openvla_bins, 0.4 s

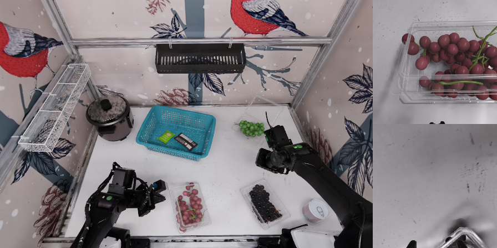R 312 161 825, -1 30 95, 92 37 -10, 30. L -92 284 763, 74 23 63, 27 75 -60, 0. Camera 885, -1 -64 -77

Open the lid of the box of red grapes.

92 180 75 152 123 107 99 135 141 164 119 119 104 0
